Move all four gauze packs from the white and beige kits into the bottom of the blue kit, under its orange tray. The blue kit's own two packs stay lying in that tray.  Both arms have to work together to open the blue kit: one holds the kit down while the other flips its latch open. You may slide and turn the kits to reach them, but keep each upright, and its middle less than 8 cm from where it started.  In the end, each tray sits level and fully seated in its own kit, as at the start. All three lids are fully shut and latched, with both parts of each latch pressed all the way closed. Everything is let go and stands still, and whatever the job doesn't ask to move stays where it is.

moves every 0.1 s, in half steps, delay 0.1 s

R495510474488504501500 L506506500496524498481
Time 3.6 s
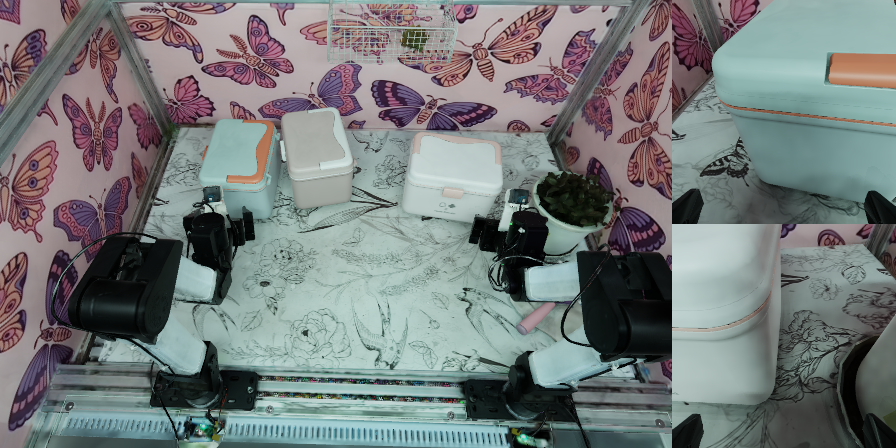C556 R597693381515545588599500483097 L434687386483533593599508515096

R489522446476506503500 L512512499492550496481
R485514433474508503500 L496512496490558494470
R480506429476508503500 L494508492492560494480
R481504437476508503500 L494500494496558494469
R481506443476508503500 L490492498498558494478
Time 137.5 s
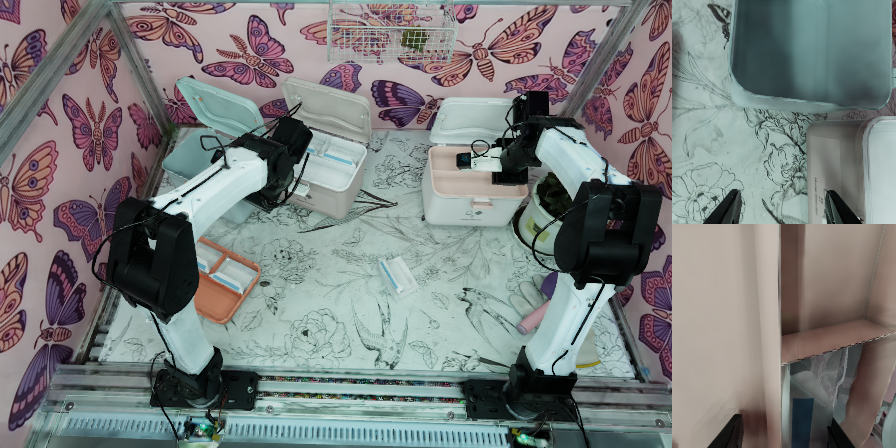C556 R597681406503590544505456590049 L459671389467582547540466585049

R499478472500502498493 L556470573515486511500
R499474478500502498485 L556472573515488511500
R499478484498502498488 L555474569514490509500
R500484492498502498483 L545482556510490509500
R500482502500502498489 L536488546508492508500
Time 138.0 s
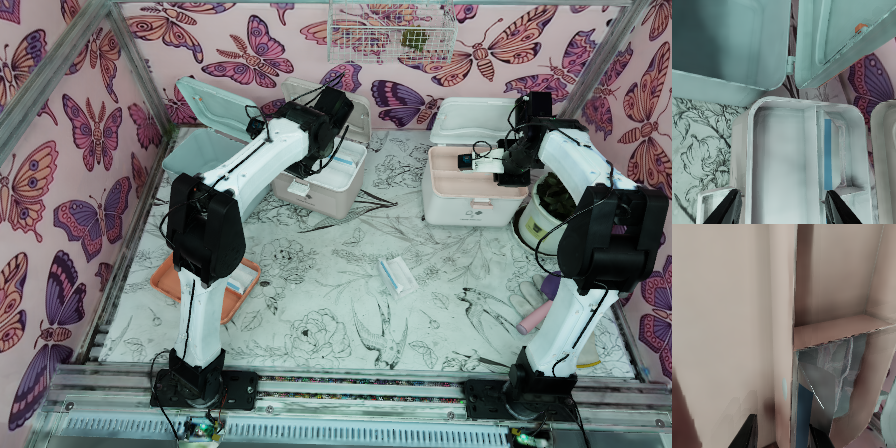C556 R597679404503590544505456590029 L475663407463573557537455581049

R500480508502502498494 L522498531504492508500
R501480512 L513504521502494506500
R500488508 L502510510500496506500
R500496504 L498514502498496506500
L494516498496496506500
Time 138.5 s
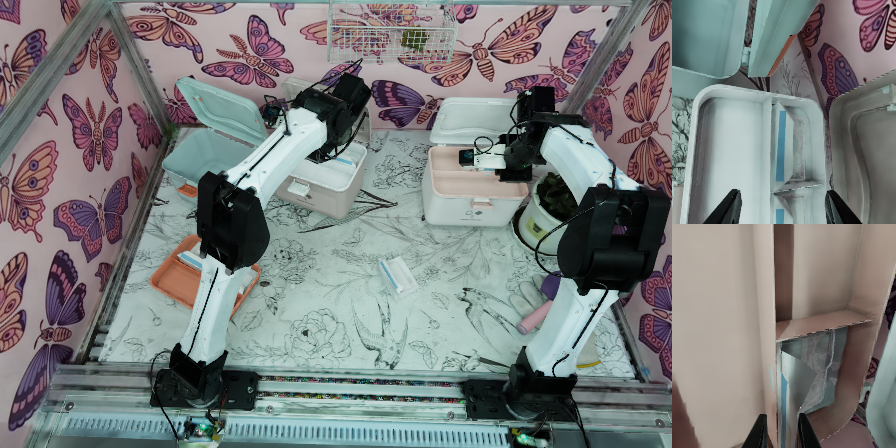C556 R597676405503589546505454589021 L481659414462569561536450579049

L496516498496498504500
L496518498
L496518498
L496518498496498504500
L496518496496498504500
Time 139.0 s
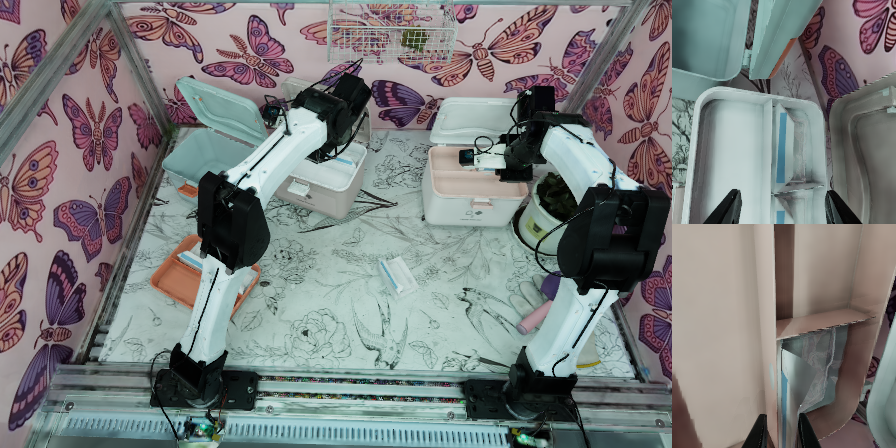C556 R598676405504589545505455589021 L480659414461569561535450579049

L498516498
L498510498
hold
hold
hold
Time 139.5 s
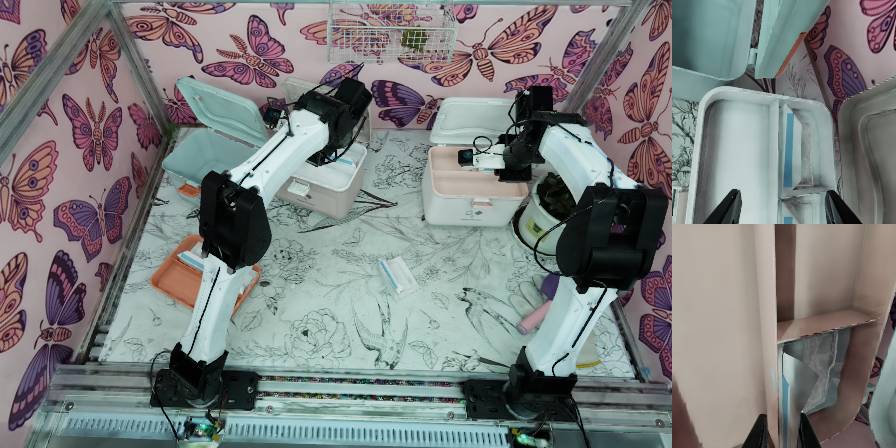C556 R597676405504590544505455589021 L480661414459570559536452580049

hold
R500498500500500500480 L505518518500500500504
R500500500500500500480 L508540538
R500500500500500500494 L519556557502500498500
L527558569506500494500
L521542561508500494500
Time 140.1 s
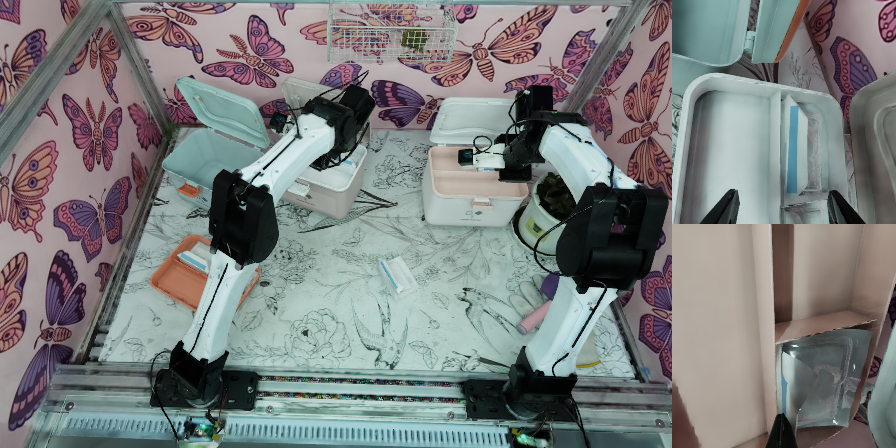C556 R597676405504589544505455589001 L482669417458570558536455581052

L512526545510500492500
L501518526508500494500
L497518514504502496500
L494514508504502496500
L494494508506500494500
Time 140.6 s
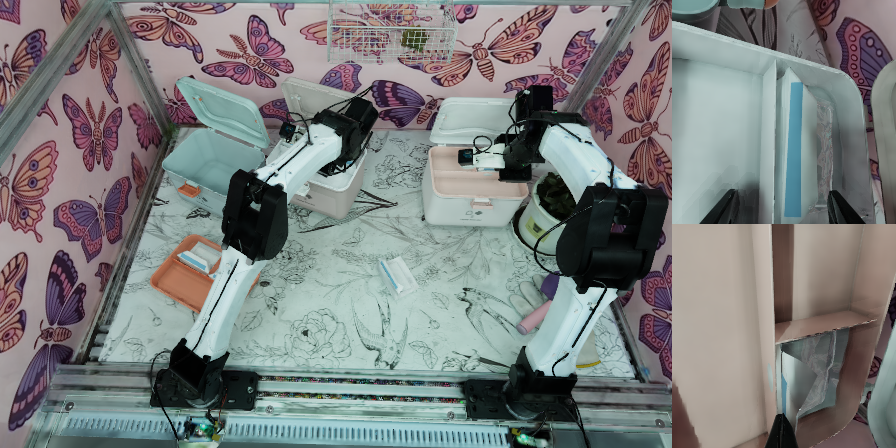C556 R597676405504589544505455589001 L484679422458569558536454581052

L490490492504502494500
L483490477
L480490469496502496492
L482490469492502496492
L489484481494502496483
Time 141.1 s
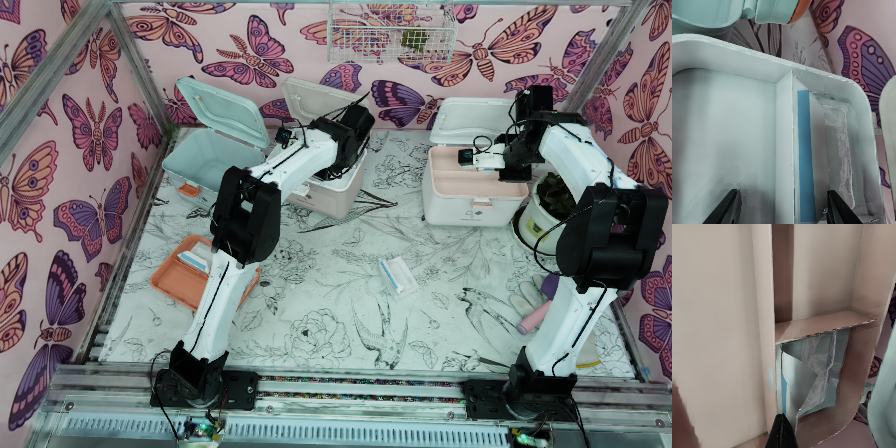C556 R597676405504589544505455589001 L482680419457568560536452580047

L489476481492502496487
L496474492494502496481
L502472504496502494487
L502476504494502496492
L500488504496502496500
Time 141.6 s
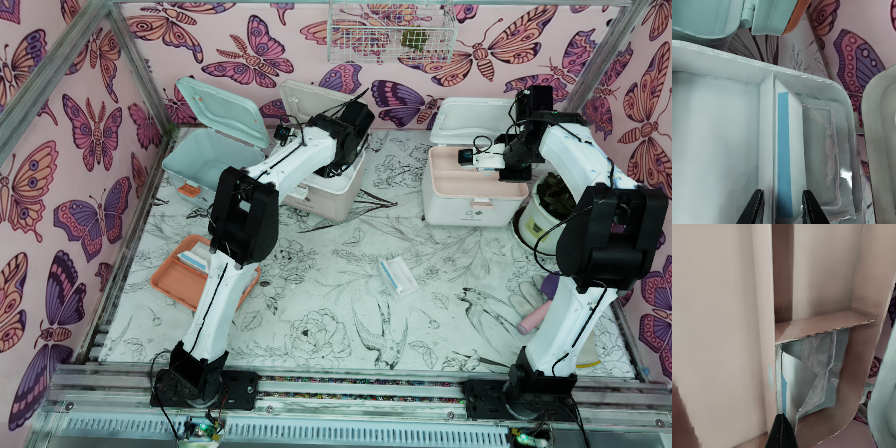C556 R597676405504589544505455589001 L482676419458568560536451580021

L498502502494502496500
L498508500494502496500
L498506502496502496500
L498506504
L498504504
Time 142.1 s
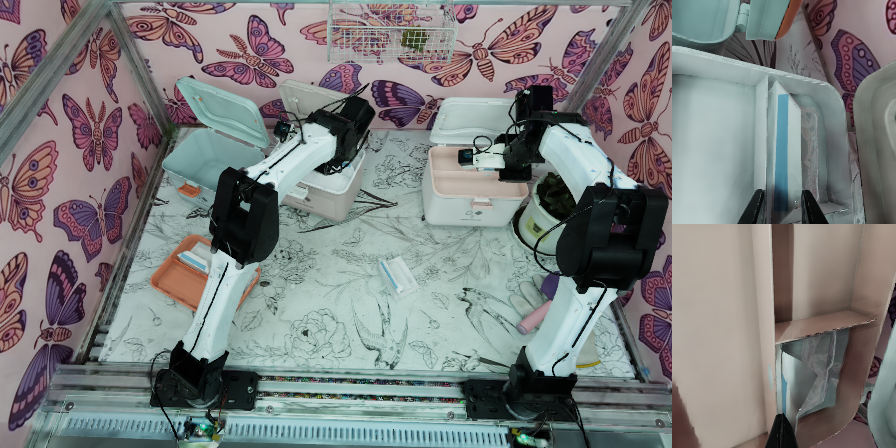C556 R597676405504589544505455589001 L483675419459569560536452580020

L498502504
hold
hold
hold
hold
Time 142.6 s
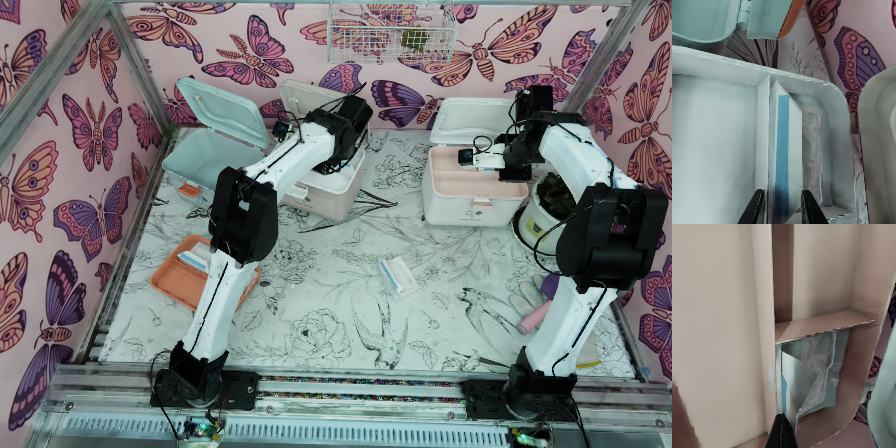C556 R597676405504589544505455589001 L482676420460570559535452581020

hold
R500478492 L502498500500500500480
R499454484496500500500 L502500500500500500480
R499424484502500500500 L500500500500500500486
R498396490510500500500 L500500498500500500486
